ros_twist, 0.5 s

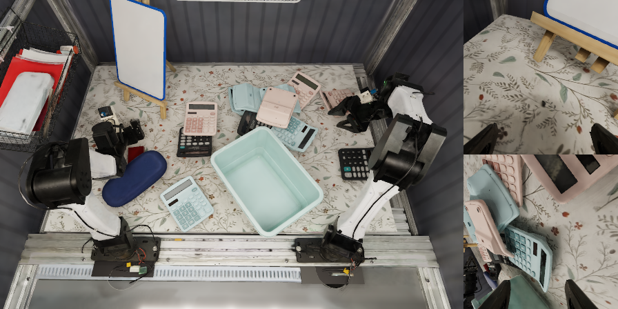R 407 -360 107, 31 58 -76, -40 -64 -65, 51. L 411 372 54, 90 13 -42, 21 -97 14, 89. Camera -126 -18 870, 46 1 -89, 1 -100 0

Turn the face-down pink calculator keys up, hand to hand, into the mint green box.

right_twist: {linear: {x: 0.035, y: 0.137, z: -0.043}, angular: {x: 0.47, y: -0.36, z: 0.26}}
right_gripper: {position: 0.052}
left_twist: {linear: {x: 0.000, y: 0.000, z: 0.000}, angular: {x: 0.00, y: 0.00, z: 0.00}}
left_gripper: {position: 0.089}
